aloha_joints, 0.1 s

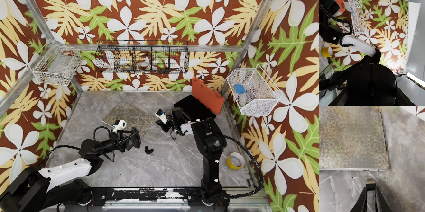R joints 19 116 58 19 -33 -25, 427 -57 35, 44 72 -54, 86 -51 2, 13. L joints -32 68 17 72 41 -105, 199 46 275, 23 -94 26, -5 26 96, 57. Camera -118 -57 882, 63 -1 -78, 0 -100 1
[-0.561, 1.182, 0.293, 1.261, 0.711, -1.832, 0.60, 0.329, 2.032, 1.020, 0.337, -0.579, -0.436, 0.14]

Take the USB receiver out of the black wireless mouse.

[-0.551, 1.189, 0.294, 1.269, 0.720, -1.837, 0.32, 0.338, 2.074, 1.003, 0.362, -0.580, -0.433, 0.07]
